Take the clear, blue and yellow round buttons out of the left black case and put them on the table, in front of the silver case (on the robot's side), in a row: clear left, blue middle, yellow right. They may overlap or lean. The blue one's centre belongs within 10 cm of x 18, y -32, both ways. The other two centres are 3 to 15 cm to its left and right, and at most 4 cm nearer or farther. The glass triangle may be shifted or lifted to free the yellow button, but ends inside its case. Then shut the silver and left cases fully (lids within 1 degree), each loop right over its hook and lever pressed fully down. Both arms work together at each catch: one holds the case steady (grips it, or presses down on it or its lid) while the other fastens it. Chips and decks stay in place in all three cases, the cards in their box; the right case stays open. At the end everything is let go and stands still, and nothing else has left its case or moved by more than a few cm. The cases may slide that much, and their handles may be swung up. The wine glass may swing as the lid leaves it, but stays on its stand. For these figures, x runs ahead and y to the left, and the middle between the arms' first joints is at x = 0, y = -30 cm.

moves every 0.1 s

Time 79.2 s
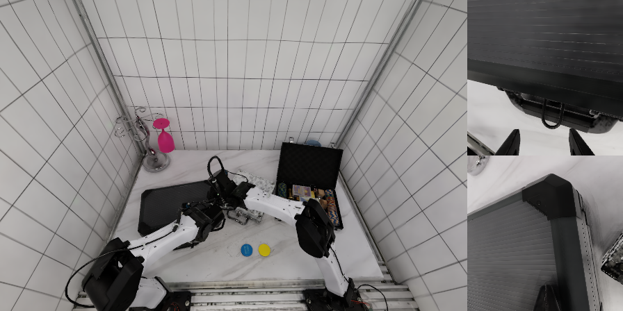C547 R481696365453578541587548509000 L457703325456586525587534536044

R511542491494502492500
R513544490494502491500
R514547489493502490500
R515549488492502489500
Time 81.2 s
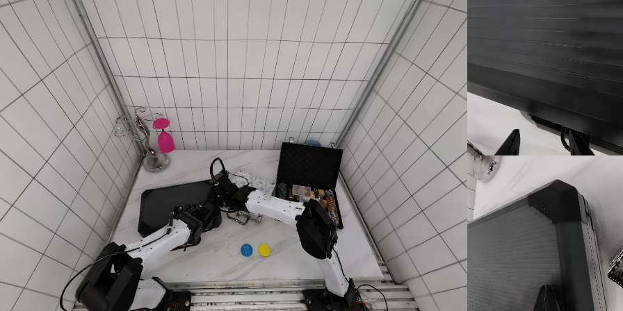C547 R480696366449573545584553511000 L449710324454586523585536538044

R518549486489501486500 L498509522503503499500
R518550486489501486500 L502504520502503499500
R518549486489501486500 L503503513
R518549486489501486500 L512499507
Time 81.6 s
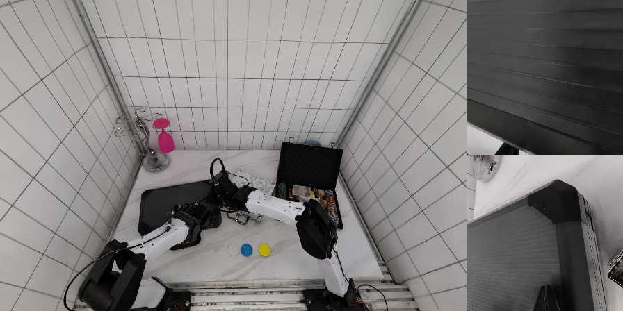C547 R480696366449573545584553511000 L447712326454586523586536536044

R518550486489501486500 L519496504
R518550486489501486500 L519496504503500499500
R518549486489501486500 L518499505
R518549486489501486500 L514503503
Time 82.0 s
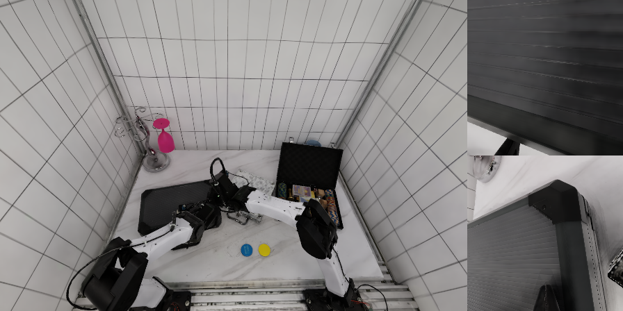C547 R480696366449573545584553511000 L452711327456586526587534535044

R518549486489501486500 L514504503
R518549486489501486500 L512503503
R518550486489501486500 L508503503
R518550486489501486500 L505505503
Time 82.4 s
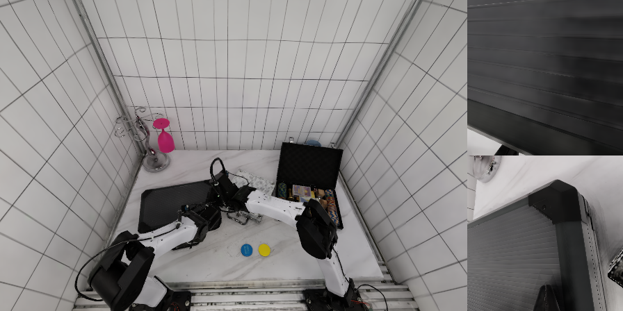C547 R480696366449573545584553511000 L454713328455586526587535536044

R518549486489501486500 L504508503
R518549486489501486500 L503510503
R518549486489501486500 L502510502
R518549486489501486500 L502509501
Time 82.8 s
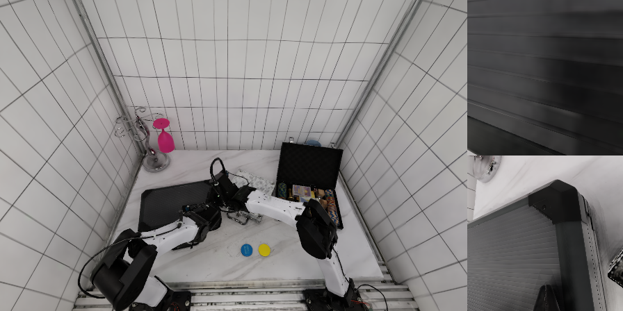C547 R480696366449573545584553511000 L455714328456586526587534536044

R518549486489501486500 L502506501
R518549486489501486500 L502505500
R518550486489501486500 L501504500
R518549486489501486500 L501504499
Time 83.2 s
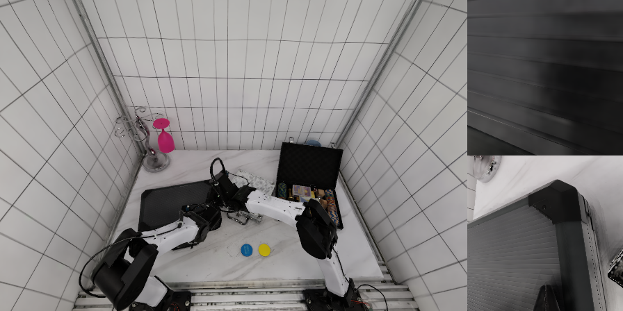C547 R480696366449573545584553511000 L455715329456586527587533536044

R518549486489501486500 L501504499
R518550486489501486500 L501503499
R518549486489501486500 L501502499
R518549486489501486500
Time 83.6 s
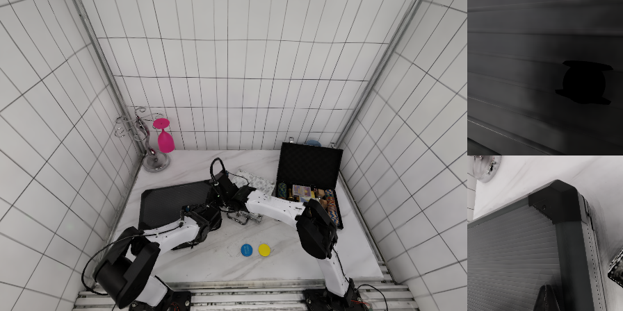C547 R480696366449573545584553511000 L455715329455585526586535537044

R518549486489501486500
R518550486489501486500 L498501499
R518549486489501486500 L495501498
R518549486489501486500 L494501498
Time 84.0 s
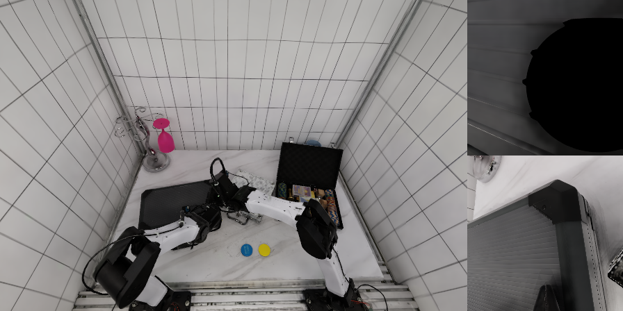C547 R480696366449573545584553511000 L454716328455585526586535537044

R518550486489501486500 L493499498
R518549486489501486500 L491498497
R518549486489501486500 L490498496
R518550486489501486500 L493498497
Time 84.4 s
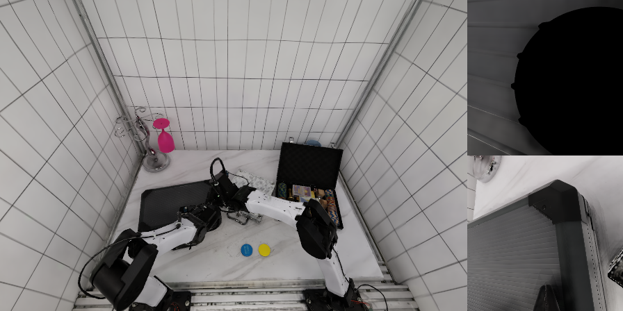C547 R480696366449573545584553511000 L453716328456586527587533537044

R518549486489501486500 L494498497
R518550486489501486500 L494497497
R518549486489501486500 L494497497
R518549486489501486500 L494497496
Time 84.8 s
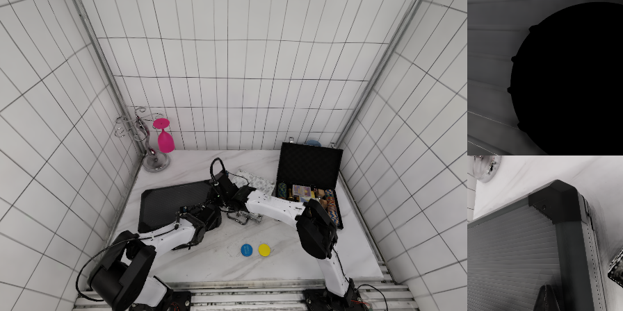C547 R480696366449573545584553511000 L453716328457586527587532537044

R518549486489501486500 L494497496
R518549486489501486500 L495498497
R518549486489501486500 L495497497
R518549486489501486500 L495498497
R518550486489501486500 L495498497
R518550486489501486500 L495496497
R518550486489501486500 L495495497
R518550486489501486500 L495494498
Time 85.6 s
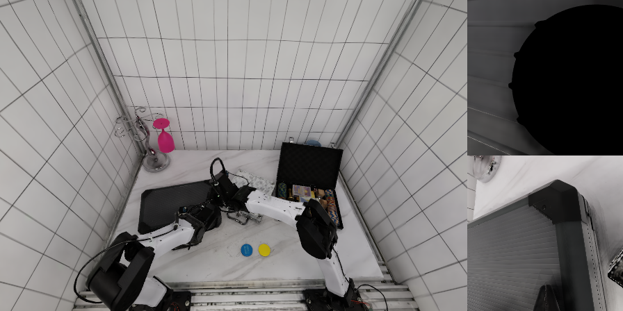C547 R480696366449573545584553511000 L453716328458587527588531536044

R518550486489501486500 L495493498
R518550486489501486500 L495492498499500503500
R518550486489501486500 L495491498499500503500
R518549486489501486500 L495490499500500503500
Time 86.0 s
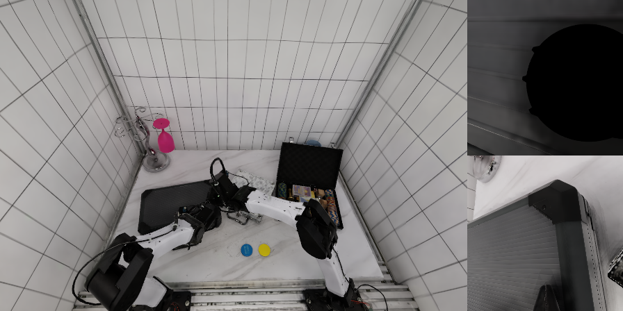C547 R480696366449573545584553511000 L453716328459587526588531536044

R518549486489501486500 L494489500500499504500
R518550486489501486500 L494488500500499504500
R518549486489501486500 L494487501500499504500
R518549486489501486500 L493487501500499504500
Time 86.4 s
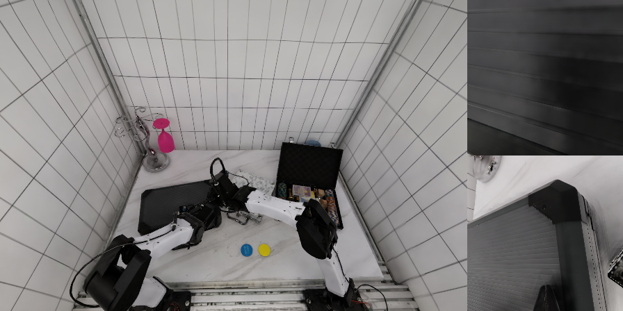C547 R480696366449573545584553511000 L453714328459587526588531535044

R518549486489501486500 L494486502500499504500
R518550486489501486500 L498486504
R518550486489501486500 L509485510503501497500
R518549486489501486500 L513489512505501494500
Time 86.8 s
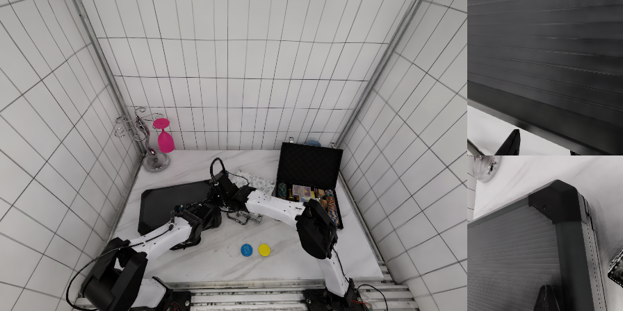C547 R480696366449573545584553511000 L448709325450584522584540536044

R518549486489501486500 L514494512505501494500
R518550486489501486500 L518498512504501493500
R518549486489501486500 L522500513504501493500
R518550486489501486500 L526501515504501493500
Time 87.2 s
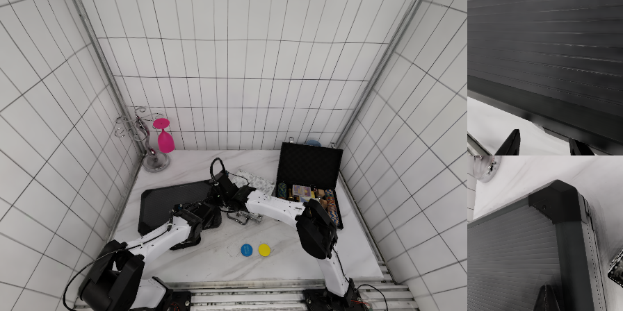C547 R480696366449573545584553511000 L448708325450584522584541536044

R518550486489501486500 L525502514504501493500
R518549486489501486500 L525504514504501493500
R518549486489501486500 L525503515504501493500
R518550486489501486500 L524503516504501493500
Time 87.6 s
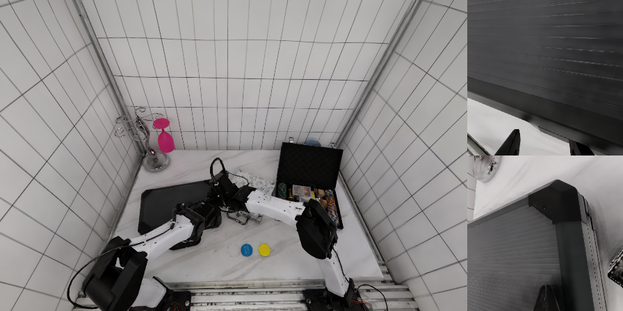C547 R480696366449573545584553511000 L449707326450584523584541536044

R518549486489501486500 L523503515504501493500
R518550486489501486500 L521504513504500493500
R518550486489501486500 L520504512504500492500
R518550486489501486500 L520504512504501492500
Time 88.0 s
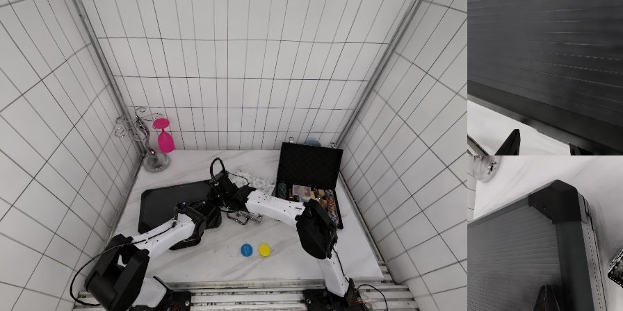C547 R480696366449573545584553511000 L450707327450583523584541536044

R518550486489501486500 L520504512504501492500
R518549486489501486500 L519504511504501493500
R518550486489501486500 L516504510503500493500
R518549486489501486500 L511503508503500494500
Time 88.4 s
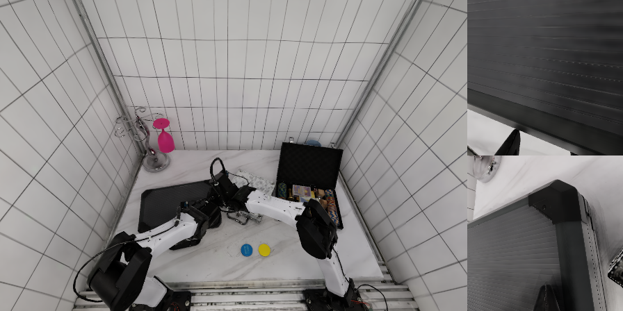C547 R480696366449573545584553511000 L454708329453585525586537536044

R518549486489501486500 L506501505502500496500
R518549486489501486500 L502501500
R518550486489501486500
R518549486489501486500
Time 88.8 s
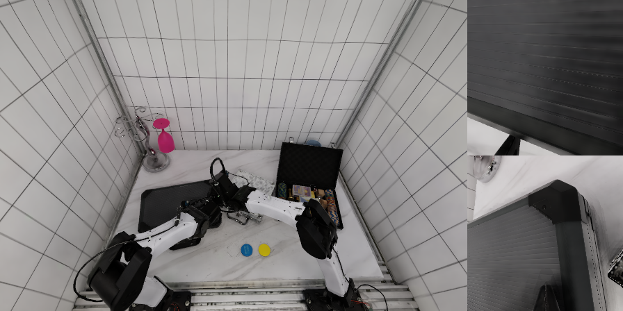C547 R480696366449573545584553511000 L455708330456586526587534536044

R518549486489501486500 L498500499
R518549486489501486500 L498500499
R518549486489501486500
R518549486489501486500
R518550486489501486500
R518550486489501486500
R518549486489501486500
R518549486489501486500
R518550486489501486500
R518550486489501486500 L496500498
R518550486489501486500 L493500498
R518549486489501486500 L493500498
R518549486489501486500 L491500498
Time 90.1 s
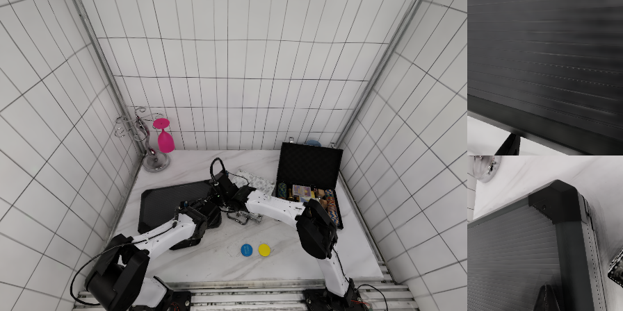C547 R480696366449573545584553511000 L454708329456586526587534536044

R518550486489501486500 L491500498
R518550486489501486500 L491500498
R518550486489501486500 L494500500
R518550486489501486500 L494500500
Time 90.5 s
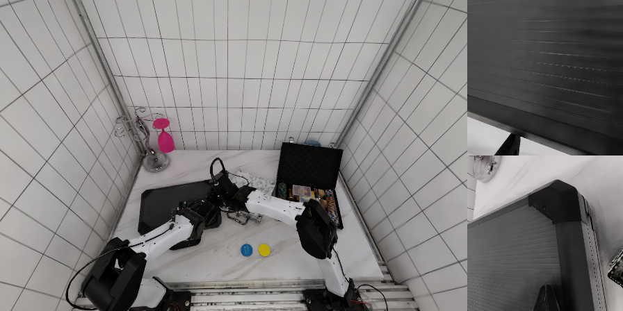C547 R480696366449573545584553511000 L453708329457586527588533535044

R518549486489501486500 L494500499
R518549486489501486500 L494500499
R518549486489501486500 L495500499
R518549486489501486500 L494500499
R518550486489501486500 L495500499
R518549486489501486500 L495500499
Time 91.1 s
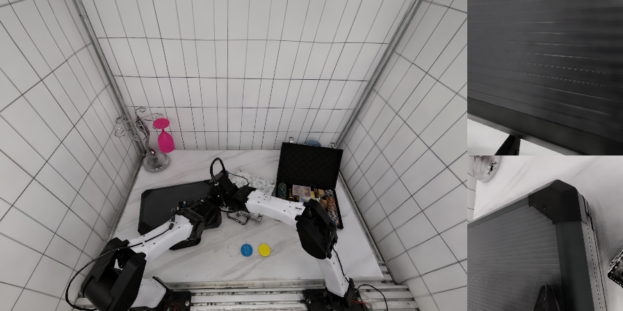C547 R480696366449573545584553511000 L453708329458587527588532535044

R518550486489501486500 L495500499
R518549486489501486500 L495500499
R518550486489501486500 L495499499
R518549486489501486500 L496499494
R518549486489501486500 L497499490
R518549486489501486500 L498497486
R518549486489501486500 L499496483499499503500
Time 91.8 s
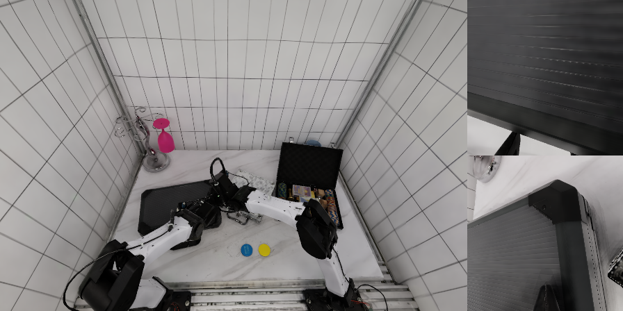C547 R480696366449573545584553511000 L453709329458587528588531536044

R518550486489501486500 L499492482498499503500
R518549486489501486500 L498489484498499503500
R518550486489501486500 L497487489499499503500
R518549486489501486500 L496485492499499503500
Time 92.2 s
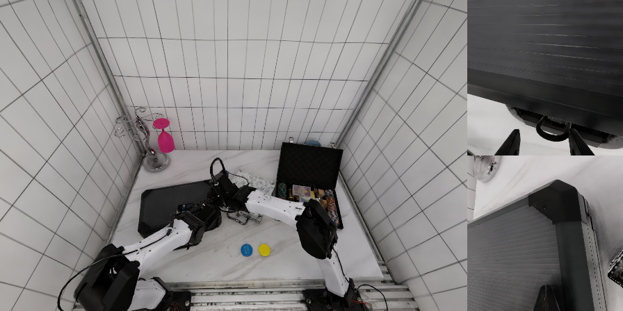C547 R480696366449573545584553511000 L454707325458587528588531536044

R518549486489501486500 L495485498498499503500
R518550486489501486500 L494486503498500504500
R518550486489501486500 L494490506498500504500
R518549486489501486500 L494493506497501504500
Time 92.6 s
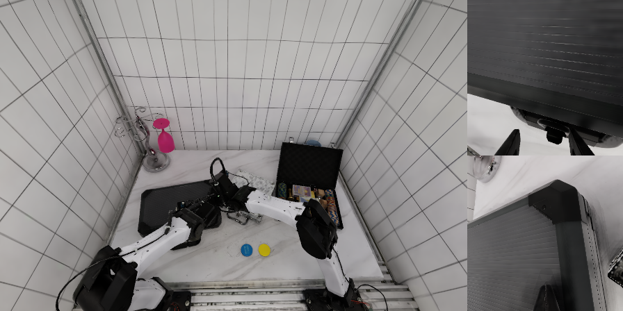C547 R480696366449573545584553511000 L453704327458587528588530538044

R518550486489501486500 L494496505497501504500
R518550486489501486500 L494497506497501504500
R518549486489501486500 L494498507498501504500
R518549486489501486500 L493498509498500504500
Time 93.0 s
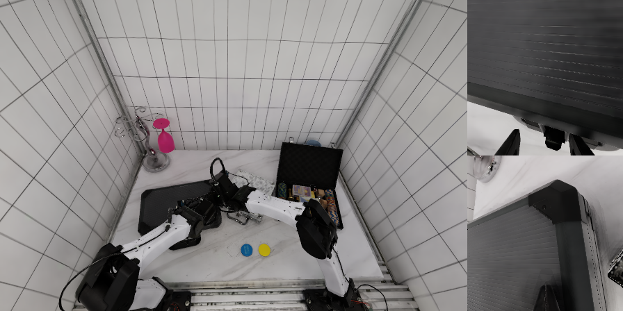C547 R480696366449573545584553511000 L453705328459588526588530536044

R518549486489501486500 L494497508500500504500
R518550486489501486500 L494495507501500505500
R518550486489501486500 L494494506501500505500
R518549486489501486500 L494494506501500505500
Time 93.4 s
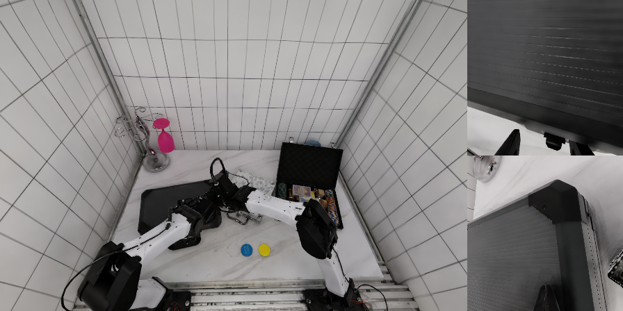C547 R480696366449573545584553511000 L453705329460588525588530536044

R518549486489501486500 L494494506502500505500
R518549486489501486500 L494494506502500505500
R518550486489501486500 L494494506502500505500
R518549486489501486500 L494494506502500505500
R518549486489501486500 L499496504502500505518
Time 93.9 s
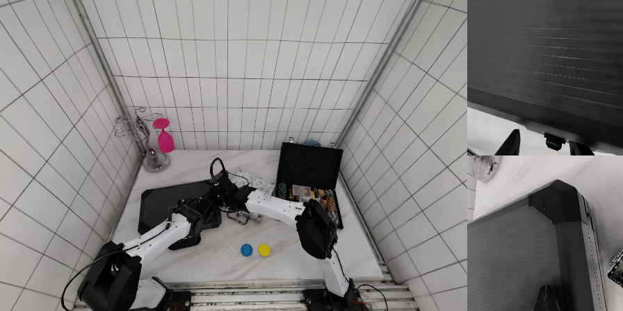C547 R480696366449573545584553511000 L453705329459588525588531535048

R518549486489501486500 L504498503502500505518
R518549486489501486500 L507500502501500503510
R518549486489501486500 L510500503
R518549486489501486500 L510499503
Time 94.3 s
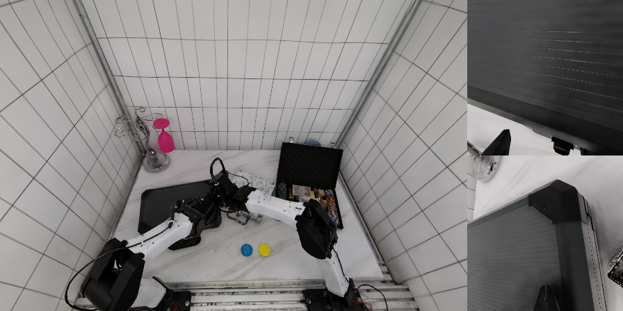C547 R480696366449573545584553511000 L451705329454585525586536537061

R518549486489501486500 L510499503
R518549486489501486500 L512495500501501497500
R518549486489501486500 L513490496502500497500
R518550486489501486500 L513491494504499493500
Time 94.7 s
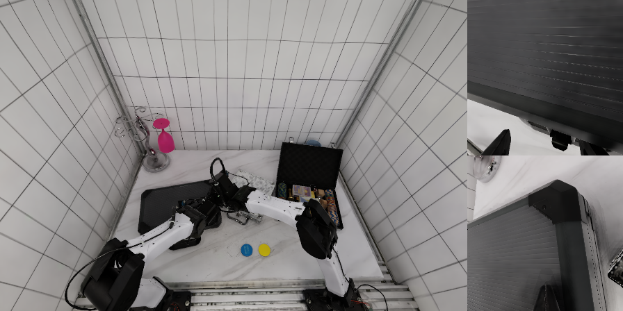C547 R480696366449573545584553511000 L452704328454585525586536537061

R518549486489501486500 L511493493505497490500
R518550486489501486500 L510495493505497490500
R518549486489501486500 L510501490503497489500
R518549486489501486500 L512505489502497488500
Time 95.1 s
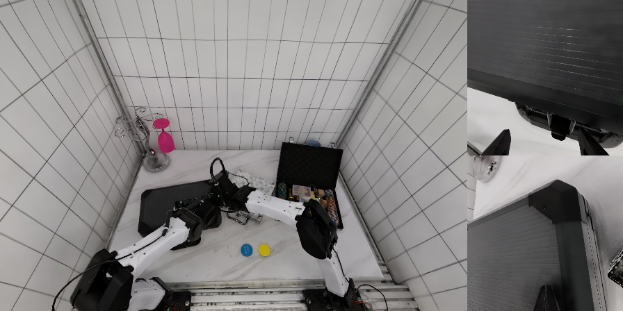C547 R480696366449573545584553511000 L453702326458586529586528542061

R518550486489501486500 L513505488503497487500
R518550486489501486500 L514504492503498488500
R518549486489501486500 L514503496502499490500
R518549486489501486500 L514503499501500492500
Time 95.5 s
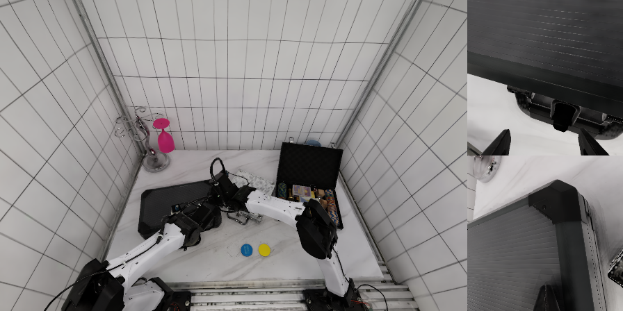C547 R480696366449573545584553511000 L453702324461587531586522545061

R518549486489501486500 L513504500500501493500
R518549486489501486500 L513503500500501494500
R518550486489501486500 L512503500500501494500
R518549486489501486500 L510502500500501495500
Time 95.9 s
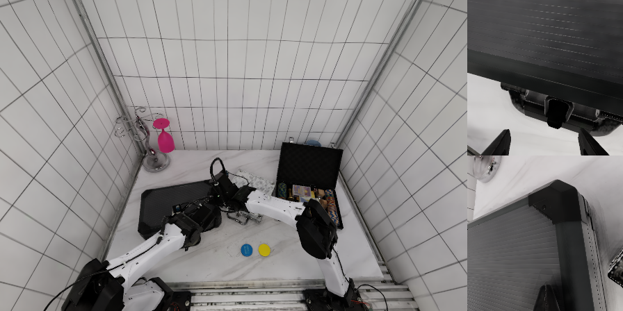C547 R480696366449573545584553511000 L455703324464588531587519545061

R518549486489501486500 L506502500500501496500
R518549486489501486500 L504501500
R518550486489501486500
R518549486489501486500
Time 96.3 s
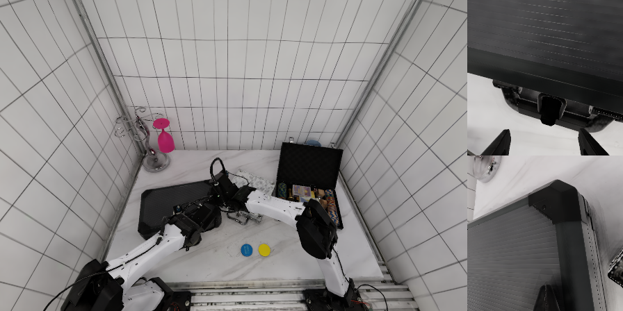C547 R480696366449573545584553511000 L456703324467589531588517545061

R518549486489501486500
R518550486489501486500
R518550486489501486500
R518550486489501486500 L499499500500500501460
R518549486489501486500 L499499500500500501460
